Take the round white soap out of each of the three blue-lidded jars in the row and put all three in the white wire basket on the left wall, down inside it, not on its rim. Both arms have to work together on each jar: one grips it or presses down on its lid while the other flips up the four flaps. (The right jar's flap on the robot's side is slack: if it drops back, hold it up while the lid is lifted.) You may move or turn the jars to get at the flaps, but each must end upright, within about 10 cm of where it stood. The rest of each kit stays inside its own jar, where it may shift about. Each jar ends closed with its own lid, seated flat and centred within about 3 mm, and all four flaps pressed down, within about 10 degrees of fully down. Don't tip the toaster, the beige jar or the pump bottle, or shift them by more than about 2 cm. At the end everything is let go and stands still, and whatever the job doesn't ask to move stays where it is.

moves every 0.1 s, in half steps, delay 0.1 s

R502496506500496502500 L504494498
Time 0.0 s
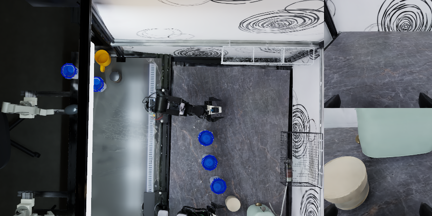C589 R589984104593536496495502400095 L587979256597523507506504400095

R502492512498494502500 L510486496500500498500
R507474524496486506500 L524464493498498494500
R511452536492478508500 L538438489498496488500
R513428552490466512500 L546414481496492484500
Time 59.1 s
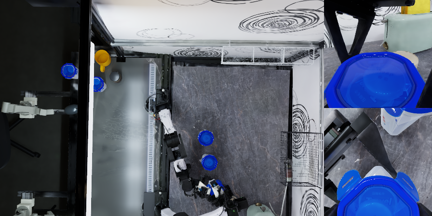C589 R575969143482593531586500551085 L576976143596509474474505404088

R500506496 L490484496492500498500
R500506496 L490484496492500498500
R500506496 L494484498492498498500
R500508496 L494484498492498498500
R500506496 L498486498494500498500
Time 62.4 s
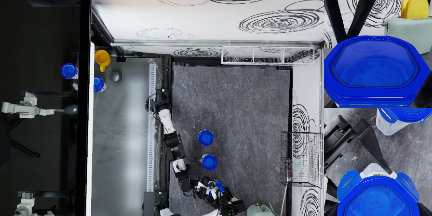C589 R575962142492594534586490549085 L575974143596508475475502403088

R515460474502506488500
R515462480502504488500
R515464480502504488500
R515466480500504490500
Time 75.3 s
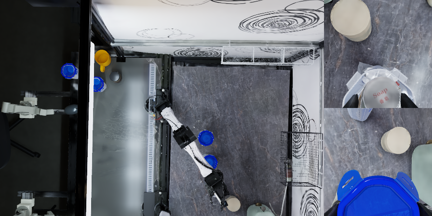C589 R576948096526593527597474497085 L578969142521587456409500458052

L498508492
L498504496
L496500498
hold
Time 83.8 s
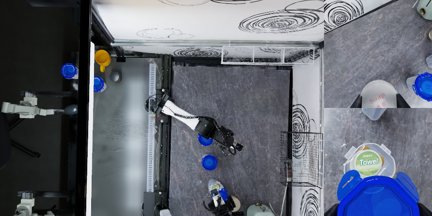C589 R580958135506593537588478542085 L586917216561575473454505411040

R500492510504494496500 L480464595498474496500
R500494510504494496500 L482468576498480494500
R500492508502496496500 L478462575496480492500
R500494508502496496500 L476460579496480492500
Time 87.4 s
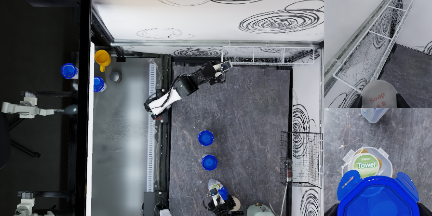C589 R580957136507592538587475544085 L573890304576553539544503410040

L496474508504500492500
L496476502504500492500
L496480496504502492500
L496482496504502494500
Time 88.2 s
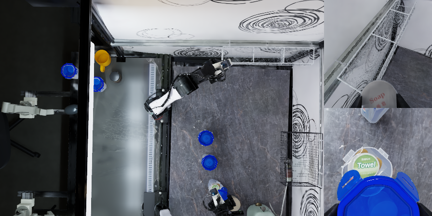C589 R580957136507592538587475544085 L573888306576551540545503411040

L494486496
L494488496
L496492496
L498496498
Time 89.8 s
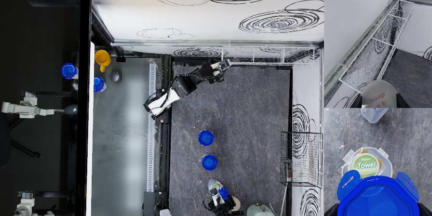C589 R580957137507592539586475544085 L573886306578549540544502410040

R477512521500496506500 L565524528496502508500
R471516525498494508500 L577532534494502512500
R469518525498496510500 L579536534494502512500
R476516515498498508500 L553522523496500508500
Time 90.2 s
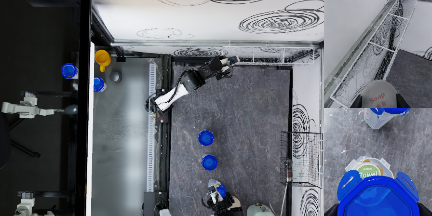C589 R577958141504592539585477548085 L585890311577553536542502409040

R480518509498500510500 L543526521496500510500
R482522504498500510500 L541526521494500510500
R484526502498500512500 L539532529494498510500
R486532500496500514500 L535550533492496514500
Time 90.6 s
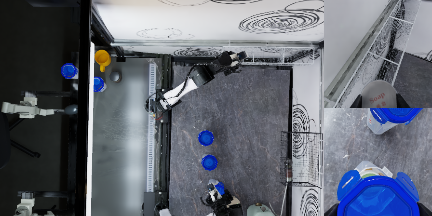C589 R575959143501592538584478549085 L593891316576554536542502409040

R488536498496502514500 L523560527490496516500
R490542498496502516500 L519550524492496514500
R490546498496502518500 L515542520494496512500
R492544498496502518500 L513538520494496512500
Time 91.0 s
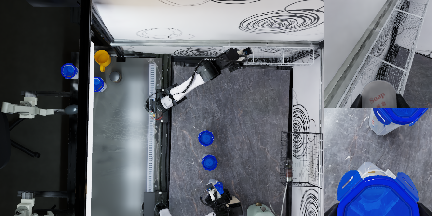C589 R575960143500592538585480549085 L597898319573560534542501409040

R492538498496502514500 L506532514494496510500
R492536500496502514500 L504532512496496510500
R492534500496500514500 L502532510496496510500
R494534500496500514500 L504532510496496510500
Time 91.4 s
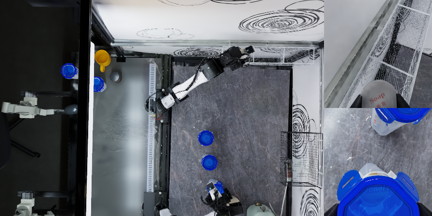C589 R575962143497593537585483549085 L599901321571562533542500409040

R494534500496500514500 L506536512494496510500
R494530500496500512500 L508540514494498510500
R494528500498500510500 L506536512494496510500
R494526498498500510500 L504532510496496508500
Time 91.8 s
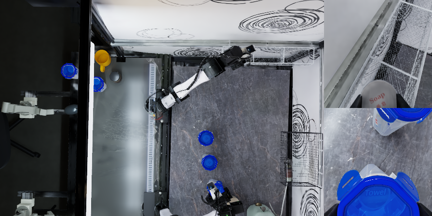C589 R575964143495593537586485549085 L600903322570564533542500409040

R494528498498500510500 L504530508496498508500
R492528498498500512500 L502526506496498508500
R492526498498502510500 L502520506496498506500
R492526498498502510500 L502520506498498506500
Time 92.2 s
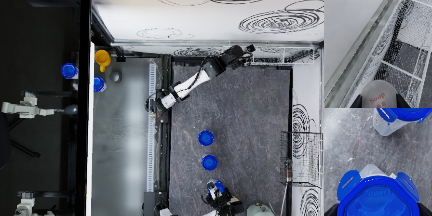C589 R575965143494593537586486549085 L600905322569565532542500409040

R492524498498500510500 L500518506498498506500
R492524498498500510500 L498516506498496506500
R494522498498500510500 L498516504498498506500
R494516498498500508500 L498514504
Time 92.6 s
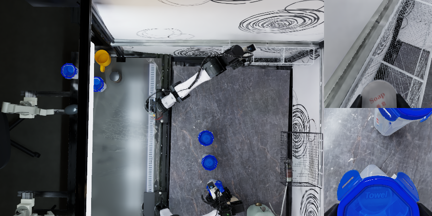C589 R575967143492593536586488549085 L600906323568566532543500410040

R496506498 L498508502
R496500498 L498504500
R496498498
R496498498
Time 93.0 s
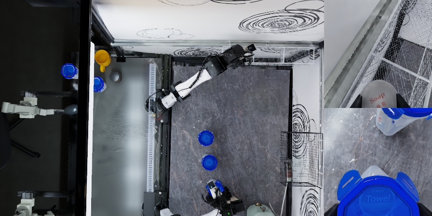C589 R575968143491593536586490549085 L600907323567567532543500410040

R496498498
hold
hold
hold
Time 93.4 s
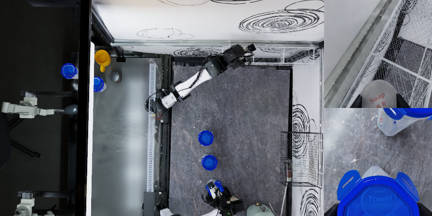C589 R574968143490593536586491549085 L600907323567567532543500410040

hold
hold
R502498500500500498514 L500498500500500498514
R502498502500500498509 L500498500500500498511
R502498500500500498507 L500498500500500498507
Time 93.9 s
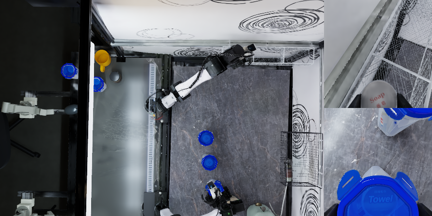C589 R574968143490593536586491549093 L600907323567567532543500410051

hold
hold
hold
R502500502 L498496498
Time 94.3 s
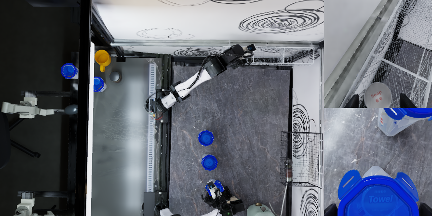C589 R574968143490593536586491549093 L600907323567567532543500410051

R504500502 L494492496
R506500504 L490480488502500496500
R510502506 L486468482504500494500
R512502506 L479456473506502492500
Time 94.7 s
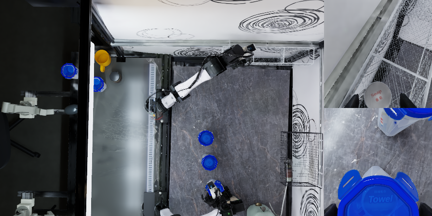C589 R574968143490593536586491549093 L600907323567567532543500410051

R514502508 L473442463508504488500
R516502510 L467434443510508486500
R518504510 L464432429510510486500
R516504510 L470442419508516490500
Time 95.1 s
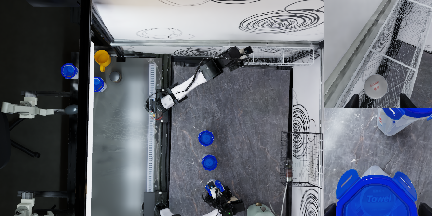C589 R575968143490593536586490549093 L596901319570563533542501409051

R514504510 L476452421508518492500
R514502510 L476482421504522502500
R512502510 L474506417502524508500
R510502510 L472524413500528514508
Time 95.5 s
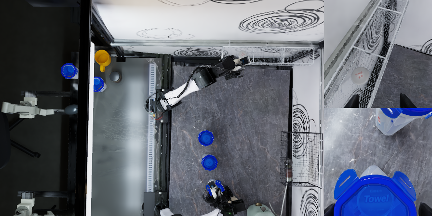C589 R575968143490593536586490549093 L592895306575560529533503406051

R508502508 L468532409500532516508
R508502508 L472524423500530514505
R506502502 L474530427498530514510
R504502498 L474540425498532516510
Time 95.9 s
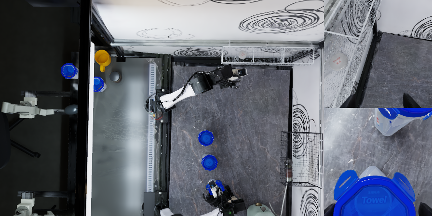C589 R576968144490593536586490550093 L588900295573566519521506402063

R502500494 L474550423496534518505
R498500492 L472552421498536518510
R496500492 L472550423498536518509
R494500490 L470550425498534516505
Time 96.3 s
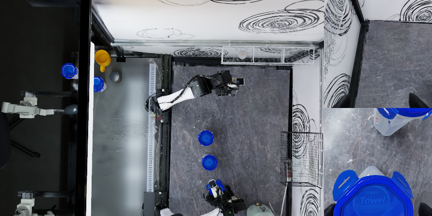C589 R576968144490593536586490550093 L585909286567573509507506400074

R494498490 L470550425498536516510
R494494490 L468552427498536516510
R492494492500502498500 L468550427498536516505
R494488492 L466552427500536516509
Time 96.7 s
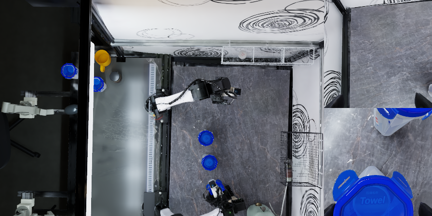C589 R576968144490593536586490550093 L581919276560580499490506401086

R494484492502502496500 L464554427500536516509
R494480492502502494500 L464552431500534516505
R494474492502502492500 L466552435500534516500
R494470494502500490500 L466554437500534516500
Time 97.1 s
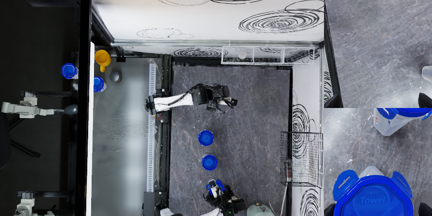C589 R576968144491593536586489550093 L575930265550586490471505404094

R494468492502502490500 L468552439500534514500
R496466492504502488500 L466552439500534514500
R496464492504502488500 L468550439500534512500
R496466494504502488500 L473538449498528510500
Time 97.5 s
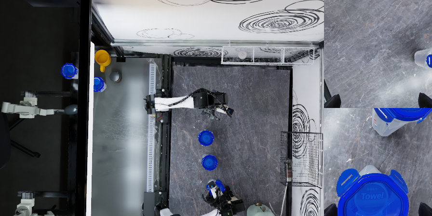C589 R576965144494593537586486549093 L570941256538591484455503411094

R496468494500506490500 L477534455498526508500
R496470494498510494500 L479528461498522506500
R496474494498510494500 L481520464498520504500
R494476488492520498500 L483510470498516502500
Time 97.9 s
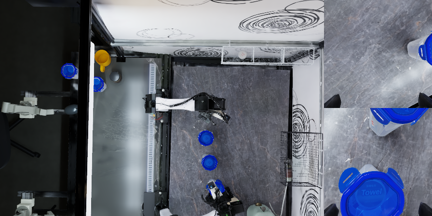C589 R576963144497593537587484547093 L568947252532593482447501415094

R490478484486530502500 L487504476498512502500
R489482480482542504500 L490500482498508502500
R489484476480548507500 L490498486496506502500
R489486474480552507500 L492496490
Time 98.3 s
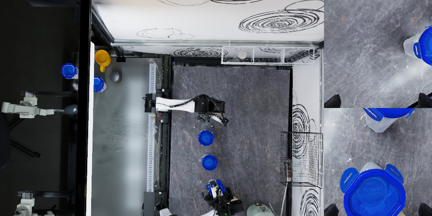C589 R575962143499595533593489536093 L567949249530593480443501418094

R489488472480554505500 L492496492
R491488474480554503500 L492496490
R491490474480556501500 L492496488
R491494474480556499500 L492496490
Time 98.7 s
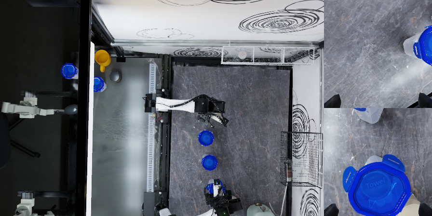C589 R575962141502597524599495513093 L567949249530593480442501418094

R491500472480556497500 L492496492
R493504472480556495500 L492496494
R497504474480554493500 L494496496
R499502478484544490500 L498498500
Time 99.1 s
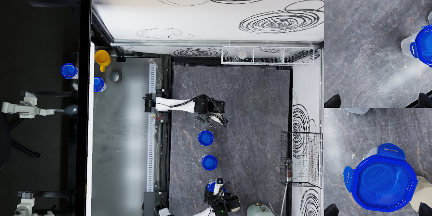C589 R573963139505599513599497488093 L566949248529593479442500419094

R502498482488534490500 L500498500
R502494484492524490500
R502492486494514492500
R500492488496508492500
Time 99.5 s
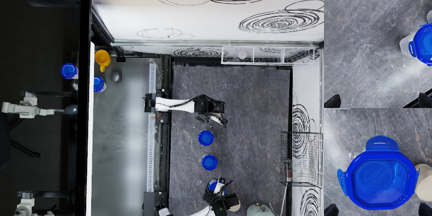C589 R573964138507599507596495473093 L565949248528593478441499419094

R498492490498504494500
R498492492498502494500
R498492492498502494500
R498492494498500494500
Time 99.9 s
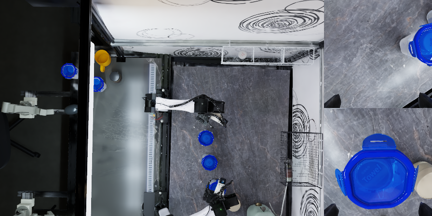C589 R573963137509599506595493471093 L565949248529593478441499419094

R500494496
hold
hold
hold
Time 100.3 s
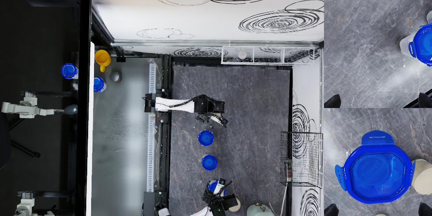C589 R573962136511599505595491470093 L565948248529593478441499419094

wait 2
R500504502
R500506504
R502508508500498502500
R504510512500496504500
R506514512498496506500
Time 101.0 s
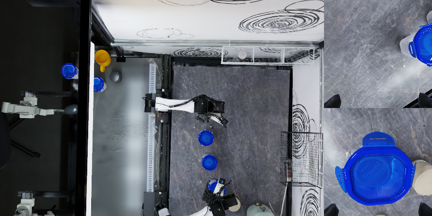C589 R573963137511599505595491471093 L566948248529593478441499419094

R508518512498498506500
R508520510498498508500
R508518508498498506500
R510516506498500506500
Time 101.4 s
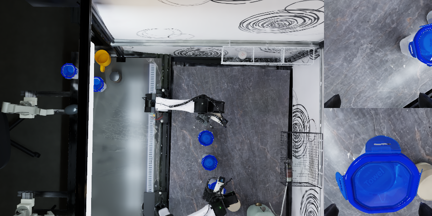C589 R573966138508600504596494472093 L566948248529593478441499419094

R510516506498500506500
R508516504498500506500
R508514504
R508512504498500504500
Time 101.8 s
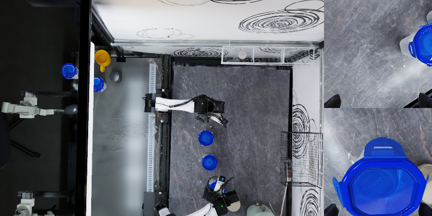C589 R573968138505600503596496473093 L566948248529593478441499419094

R508514504
R508518504498500506500
R508520504498500508500
R506522504498500510500
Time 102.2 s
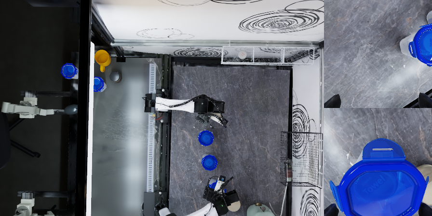C589 R574968138505600502596495473093 L566948248529593478441499419094

R504524506498500510500
R502526506498500510500
R500526506498500512500
R500526506500500512500
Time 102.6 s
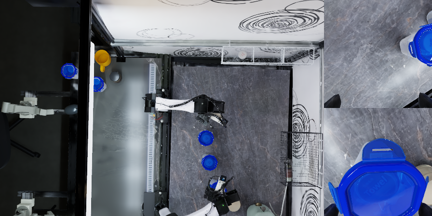C589 R575968138506600501596495473093 L566948248529593478441499419094

R498526506500500512500
R496526506500500512500
R496526506500500512500
R496526506500500512500
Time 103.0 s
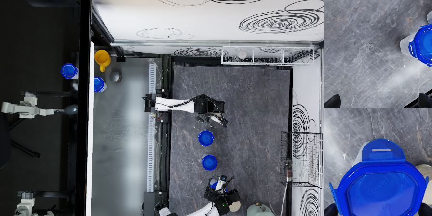C589 R575968138506600501596495473093 L566948248529593478441499419094

R494526506500500512500
R492524506502500512500
R490524506502500512500
R490524506502500512500
R490524506502500512500
R490524506502500512500
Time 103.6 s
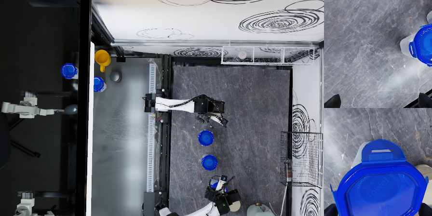C589 R576969138507600500596494473093 L566948248529593478441499419094

R488524506502500512500
R488524506502500514500
R486522504502500514500
R486520504502500512500
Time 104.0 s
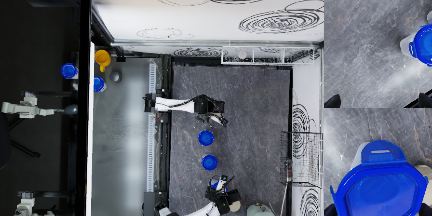C589 R577969138507600500596493473093 L566948248529593478441499419094

R484518504502500512500
R484514504502500512500
R484512504504500510500
R484508504504500510500
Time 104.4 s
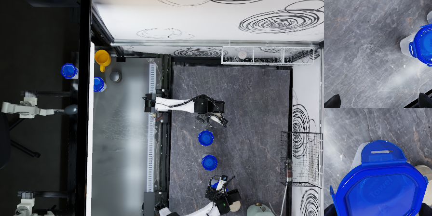C589 R577969138507600500596493473093 L566948248529593478441499419094

R484506504504500508500
R484504504504500508500
R484500504504500506500
R484498504506500506500
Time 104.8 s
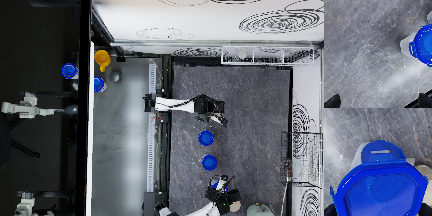C589 R577969138507600500596493473093 L566948248529593478441499419094

R484494504506500504500
R482488504506500502500
R482484504508500500500
R482478504508500500500
R484474504508500498500
R488468502508500494500
R488468502508500494500
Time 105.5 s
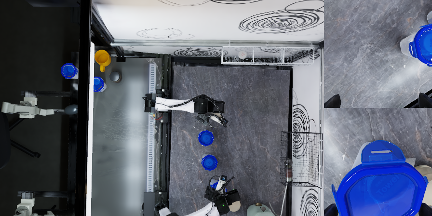C589 R575968139506600501596494473093 L566948248529593478441499419094

R490468500506500492500
R494470500506500492500
R494474498504500494500
R494476498504500494500
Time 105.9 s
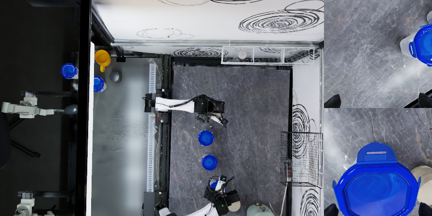C589 R575967139507600503596494473093 L566948248529593478441499419094

R496476498504500494500
R496476498504500494500
R496478498502500494500
R496486498
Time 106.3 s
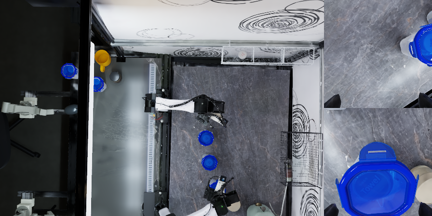C589 R574966139508600504596493473093 L566948248529593478441499419094

R500494498
hold
hold
hold
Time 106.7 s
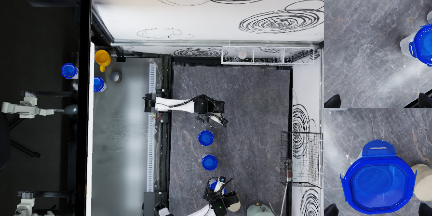C589 R574964139509599505596492473093 L566948248529593478441499419094

R504504496
R504506494500502502500
R504512492498502504500
R504518494498502506500
R502522496496502506500
R504526496496502508500
R504528496496502510500
R504530496496502510500
R502528496496500510500
R502526496496500508500
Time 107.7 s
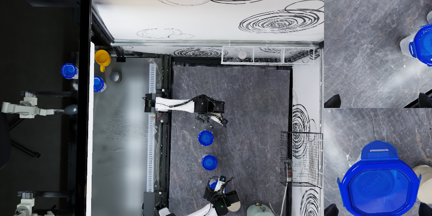C589 R574967139506600504596495473093 L566948248529593478441499419094

R502526496496500508500
R502528496496502508500
R502528496496502510500
R502530496496500510500
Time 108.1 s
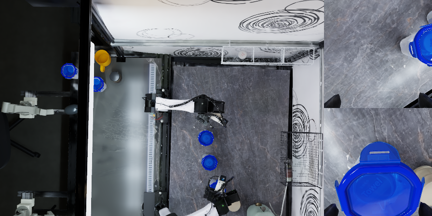C589 R574968139505600503596496473093 L566948248529593478441499419094

R502528496496500510500
R502530496496502510500
R502530496496500510500
R500528496496502510500
R500528496496500510500
R500528496496500510500
R500528496496502510500
